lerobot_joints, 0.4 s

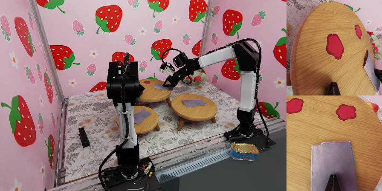R joints 26 102 72 -15 -13 -14, 417 -59 138, 51 50 -70, 70 -71 1, 0. L joints -19 89 47 8 15 -46, 394 125 132, 67 -51 -54, 3 -71 71, 0. Camera -410 397 612, 81 -30 -51, -35 -94 -1
{"right_j1.pos": 26.1, "right_j2.pos": 102.3, "right_j3.pos": 71.9, "right_j4.pos": -15.2, "right_j5.pos": -12.9, "right_j6.pos": -14.0, "right_grip.pos": 0, "left_j1.pos": -18.9, "left_j2.pos": 89.3, "left_j3.pos": 46.7, "left_j4.pos": 8.5, "left_j5.pos": 15.3, "left_j6.pos": -46.4, "left_grip.pos": 0}

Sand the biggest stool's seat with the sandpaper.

{"right_j1.pos": 25.9, "right_j2.pos": 104.5, "right_j3.pos": 72.7, "right_j4.pos": -18.2, "right_j5.pos": -13.0, "right_j6.pos": -13.9, "right_grip.pos": 0, "left_j1.pos": -19.1, "left_j2.pos": 90.2, "left_j3.pos": 46.4, "left_j4.pos": 5.3, "left_j5.pos": 14.6, "left_j6.pos": -46.7, "left_grip.pos": 0}
